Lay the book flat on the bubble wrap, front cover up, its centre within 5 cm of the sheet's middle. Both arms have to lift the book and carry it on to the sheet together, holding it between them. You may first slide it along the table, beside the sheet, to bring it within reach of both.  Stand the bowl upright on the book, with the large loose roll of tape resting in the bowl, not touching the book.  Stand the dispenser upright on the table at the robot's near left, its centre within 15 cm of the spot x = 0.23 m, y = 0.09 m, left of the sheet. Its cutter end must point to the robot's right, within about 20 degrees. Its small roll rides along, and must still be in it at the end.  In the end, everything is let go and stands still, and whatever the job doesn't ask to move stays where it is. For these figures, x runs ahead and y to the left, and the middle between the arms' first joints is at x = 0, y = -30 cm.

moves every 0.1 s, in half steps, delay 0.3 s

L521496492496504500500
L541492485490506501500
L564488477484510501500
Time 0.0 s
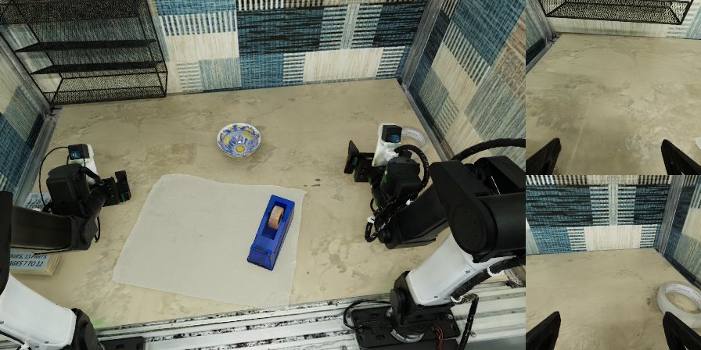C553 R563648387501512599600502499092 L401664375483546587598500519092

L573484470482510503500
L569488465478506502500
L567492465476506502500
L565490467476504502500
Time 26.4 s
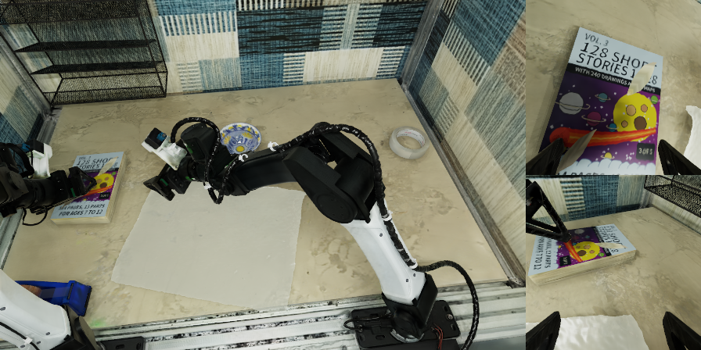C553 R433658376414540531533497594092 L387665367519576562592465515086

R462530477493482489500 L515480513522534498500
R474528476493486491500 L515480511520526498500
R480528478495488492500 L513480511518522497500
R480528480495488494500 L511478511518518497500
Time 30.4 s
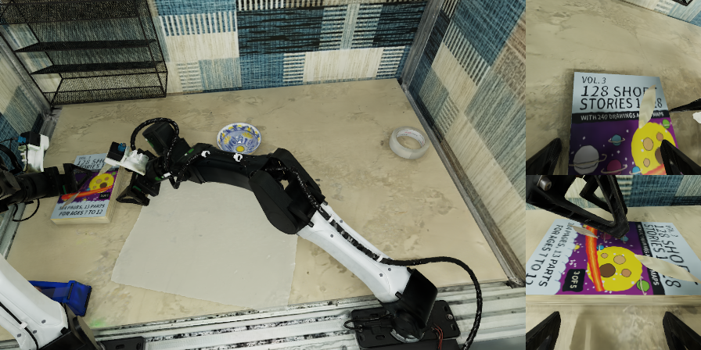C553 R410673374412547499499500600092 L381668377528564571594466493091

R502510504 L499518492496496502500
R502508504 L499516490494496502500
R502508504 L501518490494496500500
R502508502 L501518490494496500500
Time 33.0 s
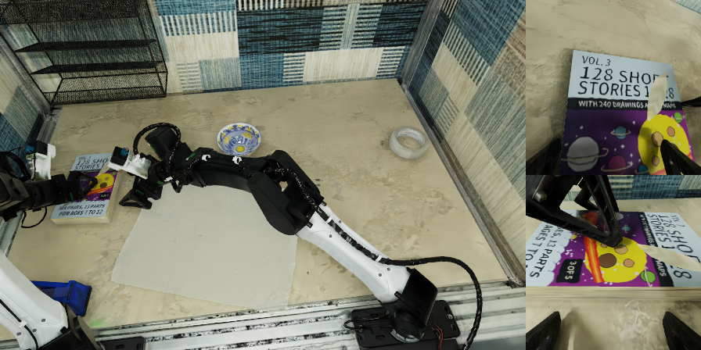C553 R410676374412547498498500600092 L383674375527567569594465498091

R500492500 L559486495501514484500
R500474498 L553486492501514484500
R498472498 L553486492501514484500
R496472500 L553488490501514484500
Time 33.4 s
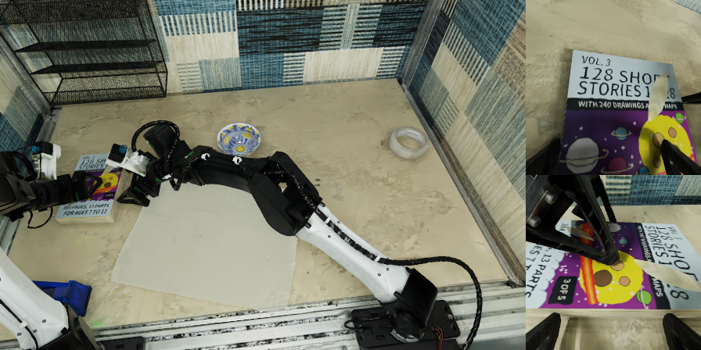C553 R409674375411546499499499600092 L385674376527567569594465497091

R496472500 L555488490499514482500
R496472502 L557488491499514482500
R494472502 L557488489499514482500
R494472502 L559488489500514480500
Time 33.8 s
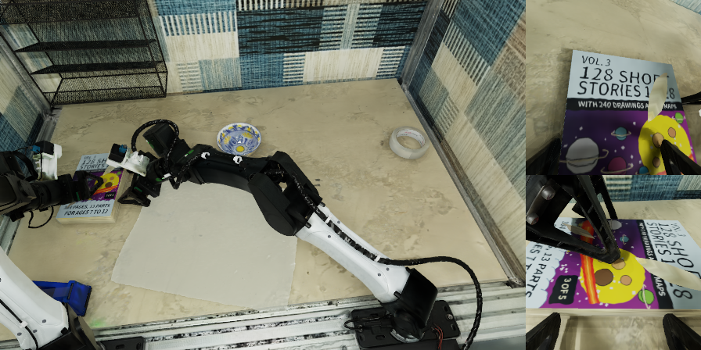C553 R409675375412548498499501600092 L386673376528567569593464497091

R494474502 L561488487500516480500
R494474502 L563488487500516480500
R492476501504500504500 L563486487500516480500
R492476501504500504500 L565484489502518478500
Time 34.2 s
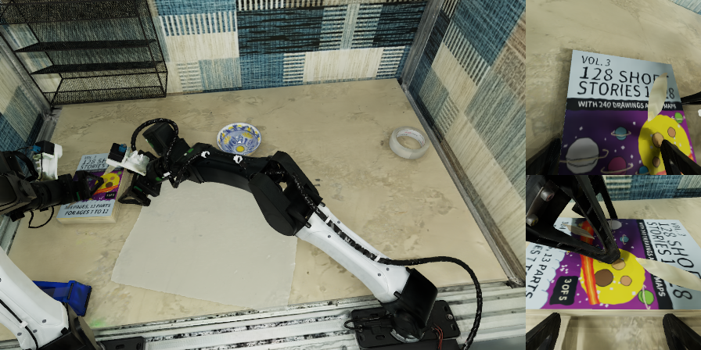C553 R410674375413549498499502600092 L386673376528567569593464497091

R488456501507500509500 L565468487500518478500
R482438501509498515500 L567450487500518478500
R486440499507500513500 L567434489502518478500
R488440499507500511500 L569420494504518478500
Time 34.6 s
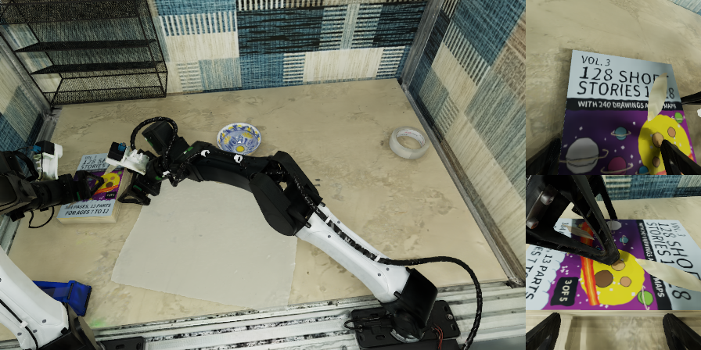C553 R410674375413550498499502600092 L386673376528566569593464497091

R490410505513504517500 L579422486504520476500
R487382509516506523500 L590432477500518474500
R502368506520508528500 L598436478504520478500
R510358505521510534500 L602436482508520481500
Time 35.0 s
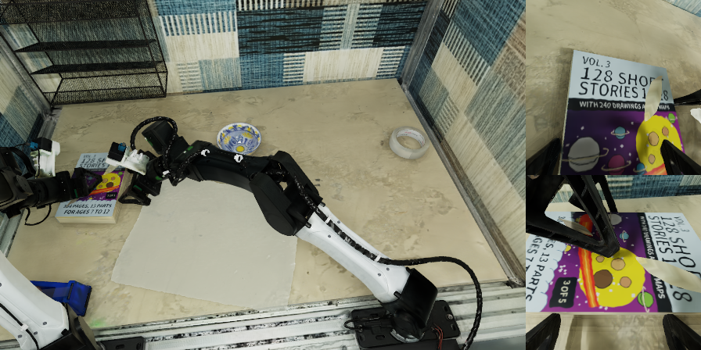C553 R410674374414551497498503600092 L387669375528567568593464498092

R526372498521512534500 L614450477507522483500
R533384495519512534500 L617464473507522483500
R537400493520510532500 L619476465505522482500
R539406491518510532500 L617480463505522484500
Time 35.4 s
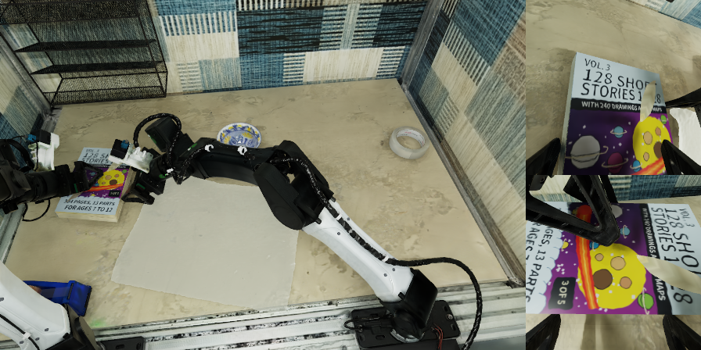C553 R415669373414552500501503600092 L392662374529566569593463496092

R539408493520510532500 L617478463505522484500
R541406493520512530500 L615476465505522484500
R541406495520512530500 L613476467505520484500
R542408497520512530500 L611476465505520484500
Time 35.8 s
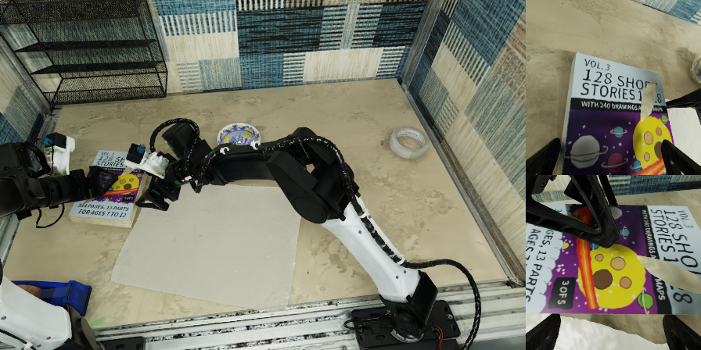C553 R426668367415552503505503600092 L403661369532566568592463492092

R542412497520512530500 L609478465505520486500
R542416497520512530500 L607478465505520486500
R542418497518514530500 L607478465505518486500
R542418497518512530500 L605478464505518486500
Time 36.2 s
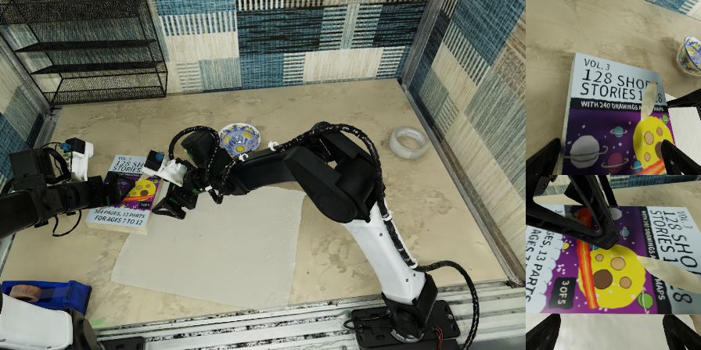C553 R439667362415552507509502600092 L415661364535565567592463488092

R544420498518514530500 L603476464505518486500
R544422500520514528500 L601474466505518484500
R544424500520514528500 L601472468507518485500
R546428500518514528500 L601472468507518485500
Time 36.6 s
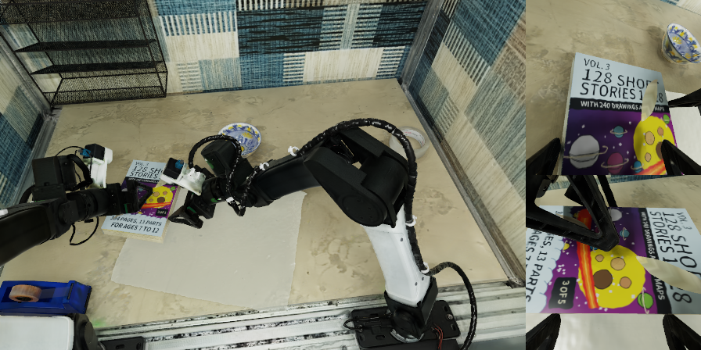C553 R448667357415552509513503599092 L425661360537566566592463485092

R548432500518514526500 L603470470509518485500
R548434500516514525500 L603466472511518485500
R548438500516514523500 L601462472511518485500
R548440498516514523500 L600458474513518483500
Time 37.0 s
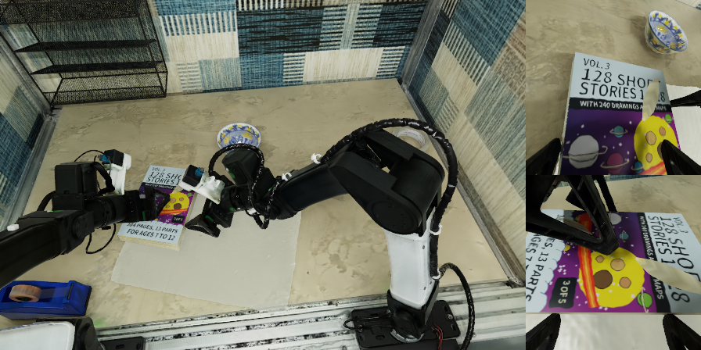C553 R459666352415551513516502599092 L436661356540566564591463482092

R550444498516514521500 L604456476513518483500
R552448496516514521500 L606456478514516481500
R550448498516514521500 L608456479514518479500
R548446496518514524500 L610454479516518477500
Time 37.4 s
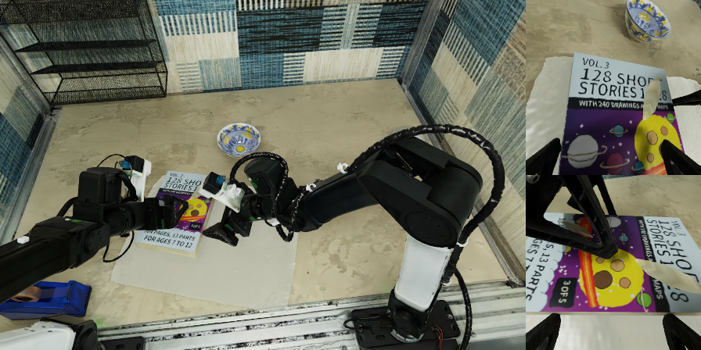C553 R470665346415550516520502598092 L447662352542567562591463479092

R542452499520512526500 L612454483520520476500
R536460501520510526500 L616452483522524472500
R515476509520508528500 L601468488522524472500
R497484512522504528500 L589476493523526470500
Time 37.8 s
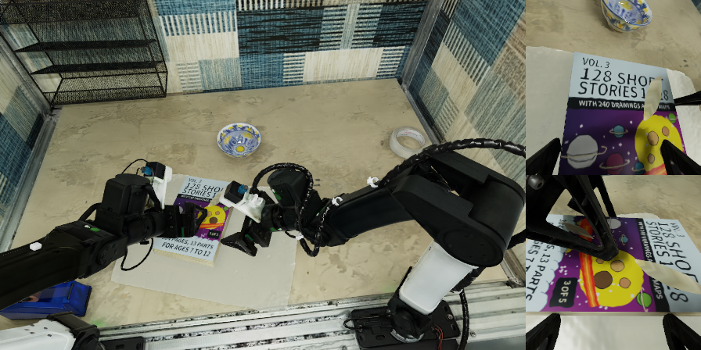C553 R480665341416550520524501597092 L458662347544566561590464475092

R491502515518504524500 L564486501520522476500
R497520516511506515500 L548490504518516479500
R499508516511506513500 L546474506518516479500
R509516507504506504500 L521476508513510489500
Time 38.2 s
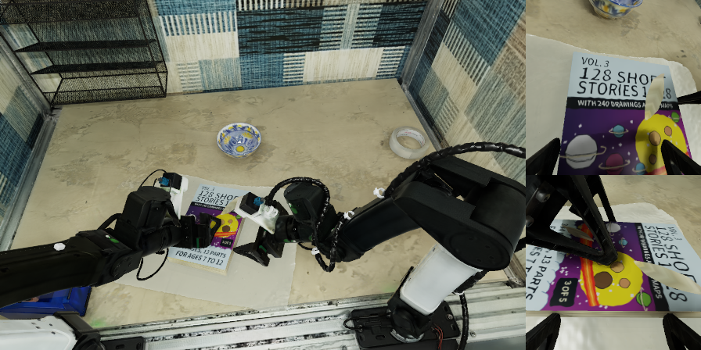C553 R486669339415548523526500597092 L464668345544567560590465473092

R522536496495504492500 L496492504506504498500
R529544490491504487500 L488498503502502502500
R537540487489504487500 L484496503
R543538483489504487500 L478492504
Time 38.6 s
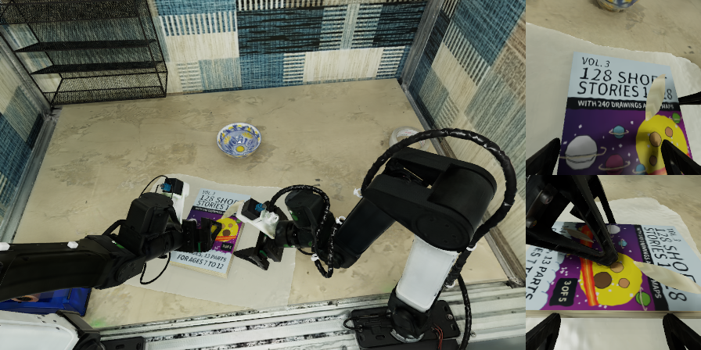C553 R486673339414546523526499597092 L463672345544566561590465473092

R550530482491504487500 L478480504
R548516480491502489500 L482470503506504500500
R536492481493500491500 L492450499506506500500
R528478480493498491500 L498436500506506498500
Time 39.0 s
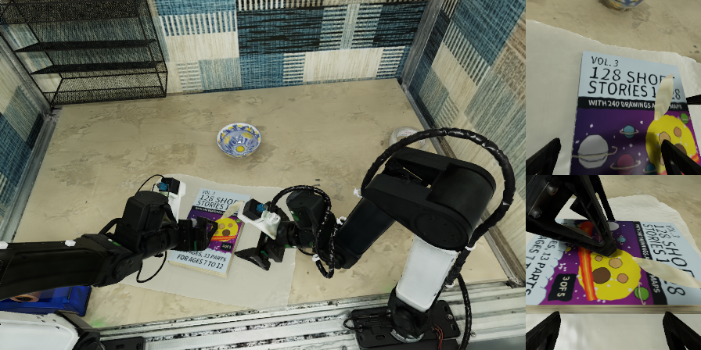C553 R487674339415547524527500596092 L460672346543567560590465474092

R518468477493496493500 L504426504506504498500
R508462479495492494500 L504422506506504498500
R508488481491494491500 L502446502
R514518481489496487500 L500468498
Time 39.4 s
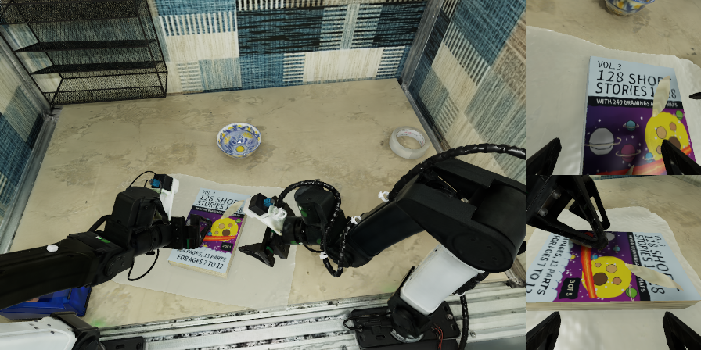C553 R489666339414543526528498596092 L458667346544567560590465474092

R518544479485498485500 L500484498
R518548479487498485500 L502484502
R516542481489498487500 L504478506508502499500
R515538483491498489500 L503476508508502499500
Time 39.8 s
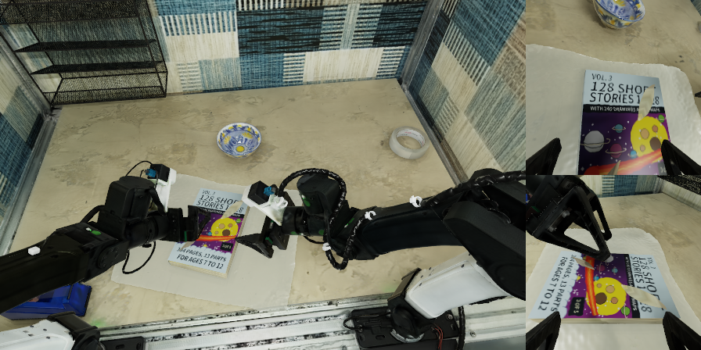C553 R488658339412541526527497596092 L458662345544568559590465474092

R513536483491498489500 L503478508508502499500
R511530485493498491500 L503484508
R509522489495498494500 L502494504
R504512494
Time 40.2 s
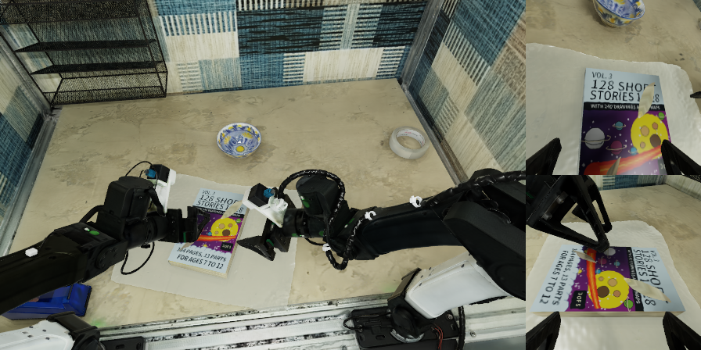C553 R489659338413544525527498596092 L458660345544567560590465473092

hold
hold
hold
R500496502
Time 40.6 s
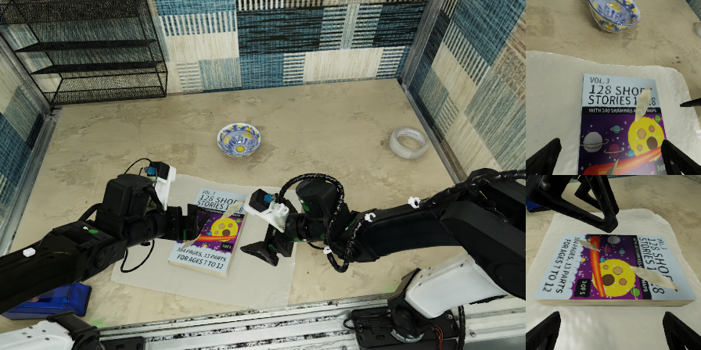C553 R490663337415547522526500597092 L459659346545566561590466471092

R500496502
hold
R500496502
R500496502
R500496502
hold
R517496513498506500500 L502500520496500500495
R536496523494514498500 L505498541494502502495
R557496535490520495495 L509496563490504503491
R571498540489524493495 L513496567488506505494
R575506538485526491495 L513500565486508505491
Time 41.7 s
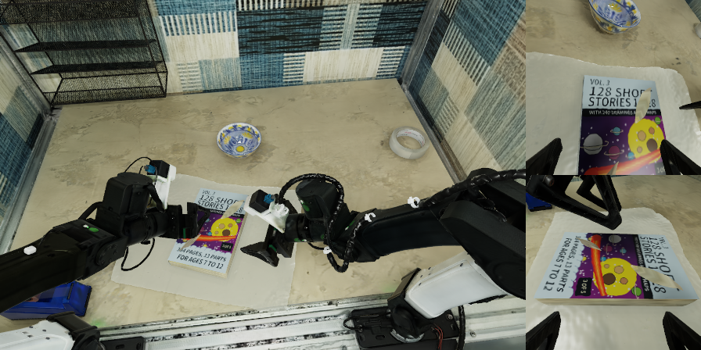C553 R491663337415548523526501596092 L459659348544566560590465472089

R578512532481526488500 L513504561481510507494
R578514530479524488500 L509510557479510506491
R578510530479524488500 L511512557477510506494
R575506534481524490494 L510514553477510506490
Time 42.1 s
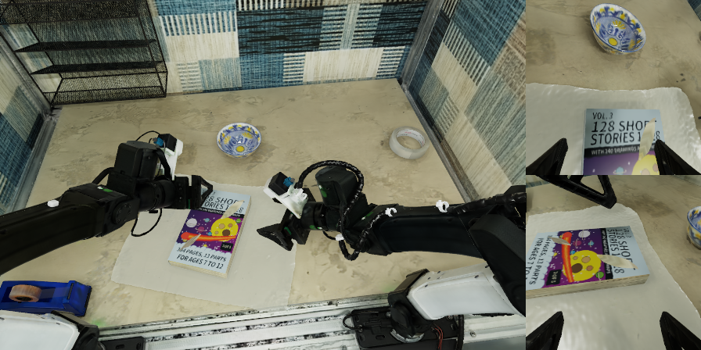C553 R502661345420550533540503591087 L461656362544569558590465473078

R571496536483524493494 L510518551475510508493
R571492540485524493494 L508518549475510508491
R571492540485522493500 L508520549475508508494
R569492538485522493500 L506522547473508508491
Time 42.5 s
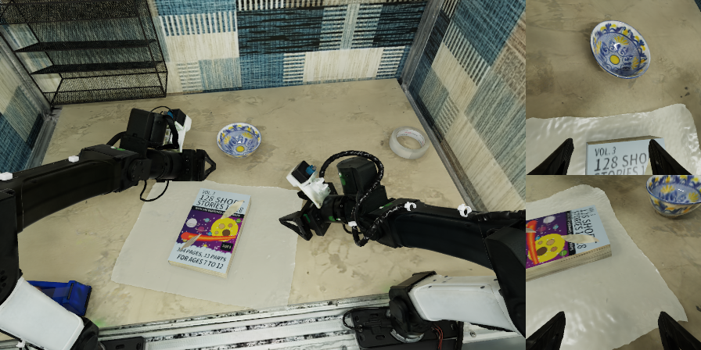C553 R517663353430558541557510582081 L463653377544573552590466473065

R569494538485522493500 L508522547473508508493
R569498536483522491495 L506524547471508508490
R571500536481524490495 L506524545471508508494
R573500536481524490494 L505528533471508508493
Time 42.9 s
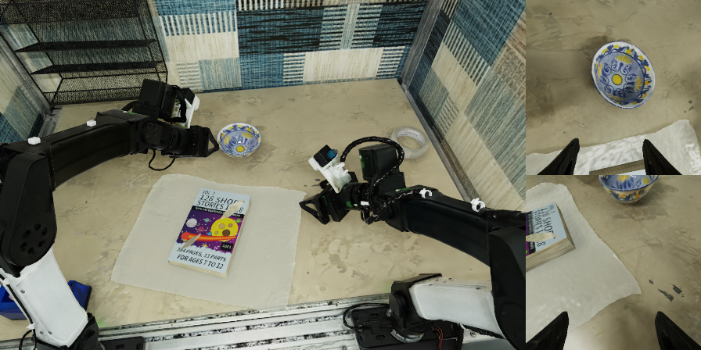C553 R529661360439563548569513571078 L465652391543577547590466472054

R575500538483526491500 L502530520471508508500
R577502538481526490495 L500534496473506506500
R577502540481526490500 L498536480478504504500
R579500540483528489500 L496536470480504504500
